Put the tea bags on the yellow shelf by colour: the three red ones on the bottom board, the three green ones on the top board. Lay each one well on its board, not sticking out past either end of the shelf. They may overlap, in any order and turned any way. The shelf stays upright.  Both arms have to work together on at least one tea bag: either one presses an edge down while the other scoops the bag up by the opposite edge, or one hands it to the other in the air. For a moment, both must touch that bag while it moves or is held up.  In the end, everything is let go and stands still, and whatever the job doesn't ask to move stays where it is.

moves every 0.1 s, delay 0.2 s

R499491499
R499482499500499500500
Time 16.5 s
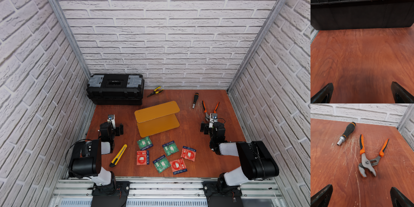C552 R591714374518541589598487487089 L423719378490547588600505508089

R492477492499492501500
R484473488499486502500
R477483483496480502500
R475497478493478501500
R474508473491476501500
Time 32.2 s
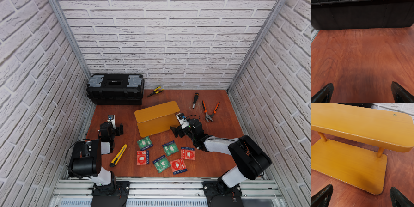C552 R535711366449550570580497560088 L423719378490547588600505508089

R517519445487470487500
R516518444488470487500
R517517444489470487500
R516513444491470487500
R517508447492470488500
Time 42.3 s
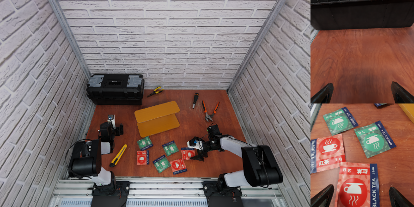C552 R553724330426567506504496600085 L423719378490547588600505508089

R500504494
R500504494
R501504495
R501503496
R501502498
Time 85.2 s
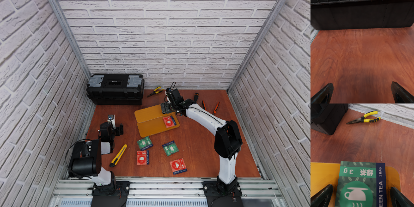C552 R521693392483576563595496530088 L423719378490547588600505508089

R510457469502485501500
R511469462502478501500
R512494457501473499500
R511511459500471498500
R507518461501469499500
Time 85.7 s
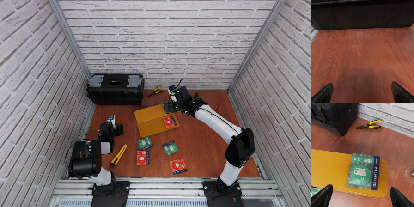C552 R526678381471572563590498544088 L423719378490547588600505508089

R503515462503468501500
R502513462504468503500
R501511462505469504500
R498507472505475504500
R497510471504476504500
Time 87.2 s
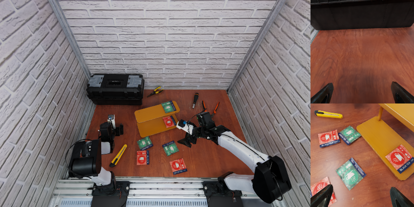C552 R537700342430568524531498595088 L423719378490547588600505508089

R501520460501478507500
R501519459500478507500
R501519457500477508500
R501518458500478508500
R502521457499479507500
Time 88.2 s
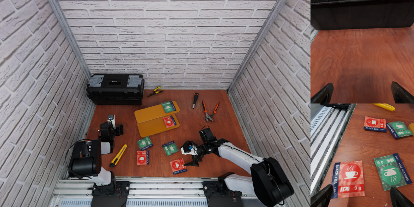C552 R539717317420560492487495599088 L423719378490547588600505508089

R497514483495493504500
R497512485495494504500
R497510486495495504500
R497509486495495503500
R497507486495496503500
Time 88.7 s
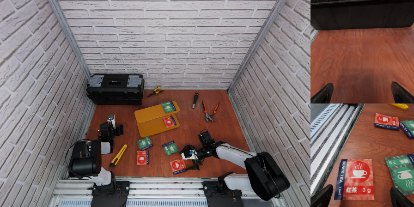C552 R540722314420559488481495598088 L423719378490547588600505508089

R497507487494496503500
R497509487494497502500
R498508488493497502500
R498505488493497502500
R499503489493498502500
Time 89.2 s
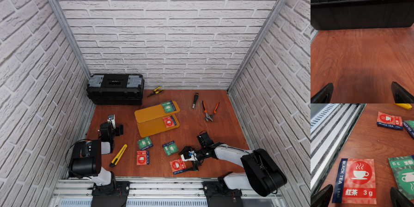C552 R539725313420558487479493598088 L423719378490547588600505508089

R499502489493498502500
R500501488493498501500
R500502488492498501500
R500502488493498501500
R500501491494499501500
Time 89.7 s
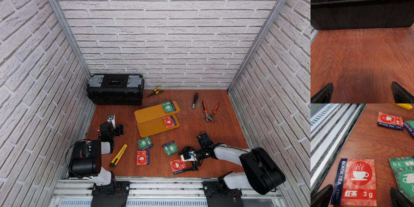C552 R538725313419557486479493597088 L423719378490547588600505508089

R501500494497499500500
R501500496
R501501498
hold
hold
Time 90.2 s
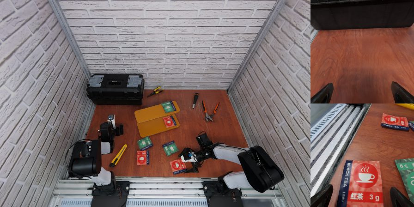C552 R538725311419556482478498597088 L423719378490547588600505508089

hold
R499505500
R497509499
R497508500
R497508503
R498507507
R499508506
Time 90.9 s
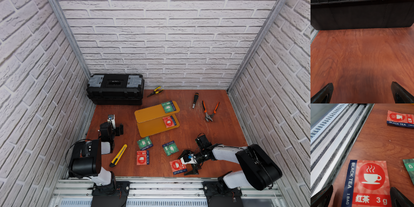C552 R538728309420556480476500597088 L423719378490547588600505508089

R499509505
R499509506
R499507506
R499507506
R501508504
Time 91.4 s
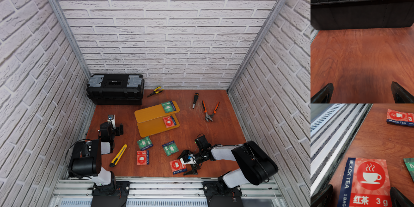C552 R537730309418554481476498597088 L423719378490547588600505508089

R502508503500502498500
R502508503500502497500
R503507502500502497500
R504507502500502496500
R504507502500502496500
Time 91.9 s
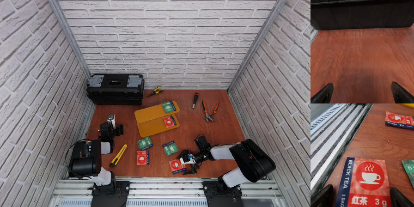C552 R537730310417553481475497597088 L423719378490547588600505508089

R504507502500502496500
R503507502500502496500
R503507501500502496500
R503506501500502496500
R503506501499502496500
R503505501500501497500
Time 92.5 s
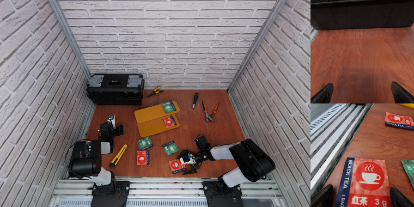C552 R537730310417553481476497597088 L423719378490547588600505508089

R503505501
R503505501
R503505500
R503505500501500497500
R503505500501500497500
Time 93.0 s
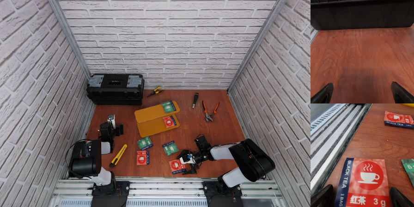C552 R537731310417553481477498597088 L423719378490547588600505508089

R503505500501500497500
R503505500501500497500
R503505500501500497500
R503505500501500497500
R503505500501500497484
R503505500501500497484
R503504500501500497491
R503505500501500497494
R503504500501500497495
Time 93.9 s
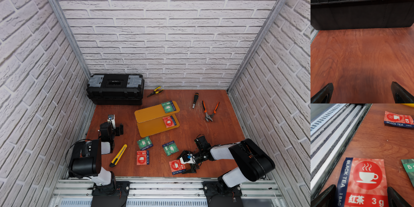C552 R536731310417552481477498597078 L423719378490547588600505508089

R503504500501500497495
R503505500501500497505
R503505500501500497500
R503504500501500497500
R503504500501500497500
R503504500501500497500
R503504500501500497500
R503504500501500497500
R503504500501500497500
R503504500501500497500
R503504500501500497500
R503504500501500497500
R503504500501500497500
R503504500501500497500
R503504500501500497490
R503504500501500497490
R503504500501500497504
R503504500501500497500
R503504500501500497500
R503504500501500497500
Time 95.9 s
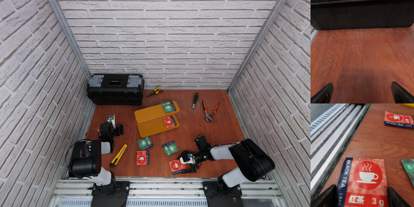C552 R537731310417552481477498597077 L423719378490547588600505508089

R503504500501500497500
R503504500501500497500
R503504500501500497500
R503504500501500497500
R503504500501500497500
R503504500501500497500
R503504500501500497500
R503504500501500497500
R503504500501500497500
R503504500501500497500
R503504500501500497500
R503504500501500497500
R503497500501500497500
R503490500501500497500
R502482500
R500473500
R497469501
R494466501499499505500
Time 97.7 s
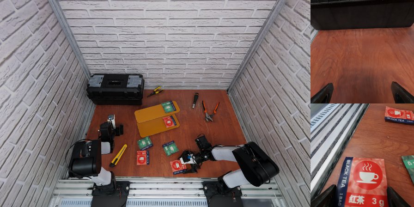C552 R539730310421560484478498598077 L423719378490547588600505508089

R491469501499498509500
R489472501499498511500
R488475502500498512500
R486475503501497512500
R485475505502497513500
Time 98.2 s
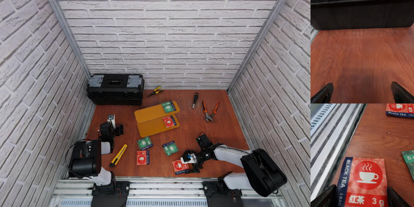C552 R541727309425564482479502598077 L423719378490547588600505508089

R485474506503498513500
R486476505502498513500
R488480501500498512500
R490485498499498510500
R492490497498498508500
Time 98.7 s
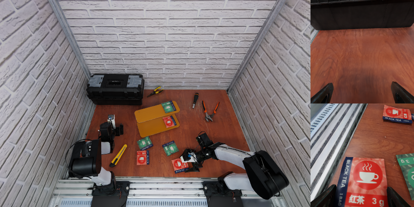C552 R539724311423561484478498598077 L423719378490547588600505508089

R494493497498499506500
R497495499499499504500
R498498499
hold
hold
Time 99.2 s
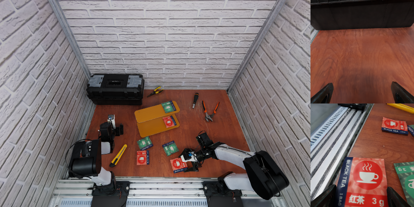C552 R538721310419556482477499597077 L423719378490547588600505508089

hold
R501502500
R501502500
R501502500
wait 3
R502495500 L501493499
R502488501499502499500 L503487499
R503474502 L514479493501506500500
R504461502500504499500 L526474489502510499500
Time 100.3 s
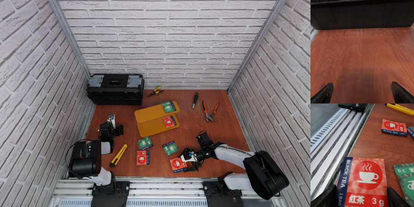C552 R537720310419555481477498597077 L423719378490548587600505508089

R505464500499504499500 L527480489501511499500
R506469495497504498500 L534493483498514499500
R507476491494504496500 L538506477496516499500
R506476492494503496500 L541510474496517499500
R504480494496503497500 L542507473497518499500
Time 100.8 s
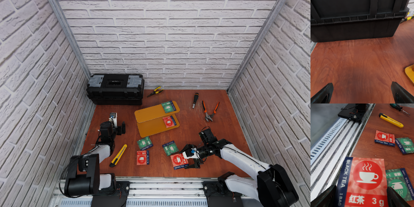C552 R537707311417554485479494598077 L433709375501543590600504497089

R504486495496502497500 L542504474498518499500
R504492494496502497500 L540504474499518499500
R503494496497502497500 L540505473499518499500
R502496498498502498500 L540506471498518499500
R502497500 L538504472498518500500
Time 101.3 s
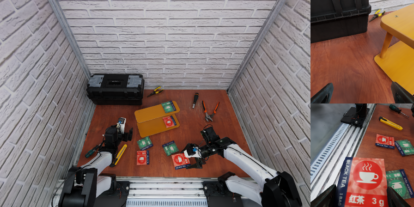C552 R538701310418554484480497598077 L450709366521542588597503475089

R502497500 L537503471498518500500
R502497500 L536504469498519500500
R501497500 L534507469497518500500
R501498501 L534507467497518500500
L535506466497519500500
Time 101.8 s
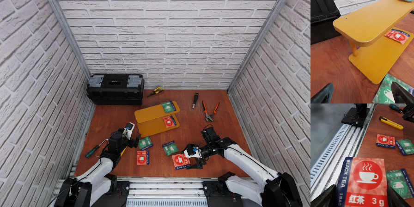C552 R538701309418555485481499598077 L466707357541541582589502454089

L532506467497517500500
L531505466497518500500
L530506465497518500500
L527506467497517500500
L527505465497518500500
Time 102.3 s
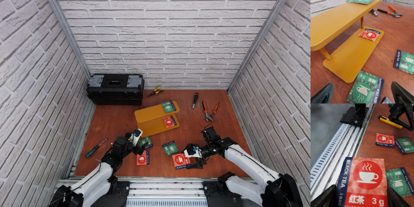C552 R539701310418556485482499598077 L481706345559540570576501435089

L528504463497518500500
L525504466498517500500
L524503464498517500500
L523503463497518501500
L521502466498516501500
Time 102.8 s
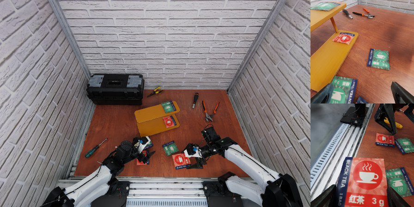C552 R539701310418556485482499598077 L493705333573539556560500420089

L521501464497517500500
L522497464498518500500
L520495467498516499500
L523492468499516498500
L526489471499515498500
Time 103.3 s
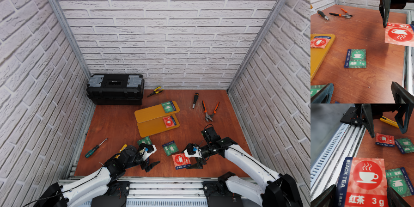C552 R539701310418556485482499598077 L503706318584541537541498409089

L527487473499515497500
L520486484500510497500
L520486492500506496500
L521485496501504495500
L524484498501504495500
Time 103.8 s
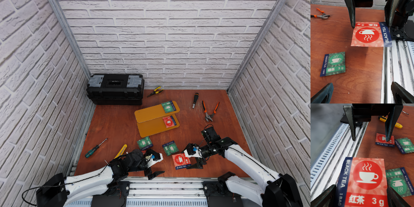C552 R539701310418556485482499598077 L510707309587543522526497403089

L521484501501502494500
L518485502501500495500
L516483502502500494500
L516484503502500495500
L515486505501499496500
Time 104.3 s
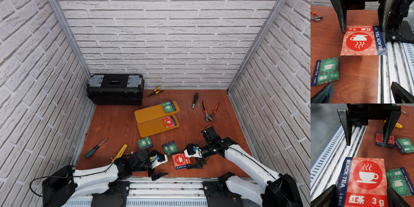C552 R539701310418556485482499598077 L516706307589543518521497402089

L515487505501499496500
L513488505501499496500
L509488504501499496500
L507489503501499496500
L506488503501499496500
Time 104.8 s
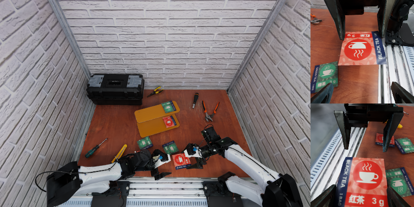C552 R539701310418556485482499598077 L519706307589543518521497402089

L506489502501499496500
L506490502500499496500
L505491502500500497500
L503494502
L501497501
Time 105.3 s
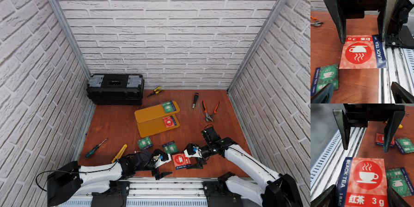C552 R539701310418556485482499598077 L521704308590540519522497402089

hold
hold
hold
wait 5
L502500499
L505499499
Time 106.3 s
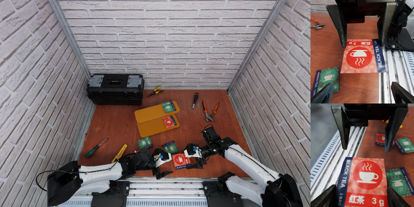C552 R539701310418556485482499598077 L521702308590539518521497402089

L508499500
L510499502
L511500502
L513498503
L514496504
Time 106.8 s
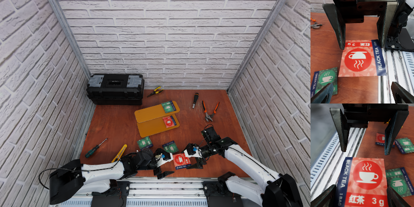C552 R539701310418556485482499598077 L524703308590541517520496402089

L513494505502498498500
L512494506502497498500
L511495505502497498500
L511496505502497498500
L510496506502498498500
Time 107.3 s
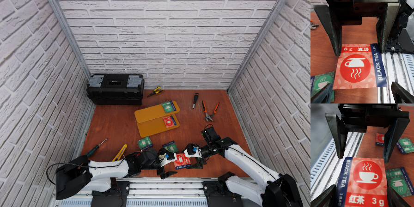C552 R539701310418556485482499598077 L528703308590541516519495402089

L508496506502498498500
L505495505502498498500
L503496504502498499500
L502496504
L502496503
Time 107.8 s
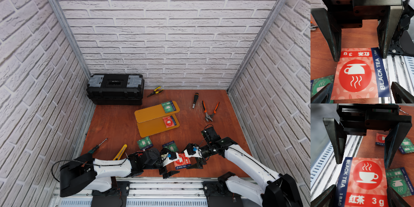C552 R539701310418556485482499598077 L530703308590540516519496402089

L501498503
L501499502
hold
hold
hold
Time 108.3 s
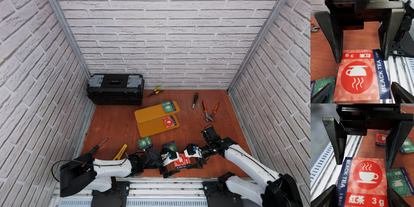C552 R539701310418556485482499598077 L531703309590540518521497402089

hold
hold
L500500500500500499484
L500500500500500500484
L500501500500500500491
